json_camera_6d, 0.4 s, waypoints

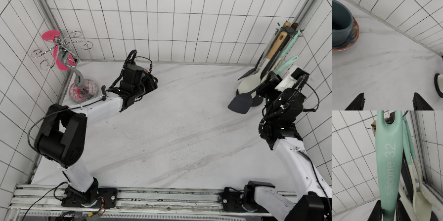R 384 -126 721, 22 -82 52, 91 36 19, 13. L -70 -122 891, 36 -33 87, 81 -35 -47, 55. Camera 850, 2 -54 -84
{"right": {"position": [0.384, -0.126, 0.721], "rotation": [0.348, -0.433, -0.832, 0.911, 0.365, 0.191], "gripper": 0.013}, "left": {"position": [-0.070, -0.122, 0.891], "rotation": [-0.462, -0.876, -0.139, 0.809, -0.352, -0.471], "gripper": 0.055}}

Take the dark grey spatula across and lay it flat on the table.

{"right": {"position": [0.343, -0.130, 0.747], "rotation": [0.662, -0.115, -0.740, 0.647, 0.587, 0.488], "gripper": 0.000}, "left": {"position": [0.013, -0.126, 0.854], "rotation": [-0.733, -0.680, 0.036, 0.453, -0.527, -0.719], "gripper": 0.047}}
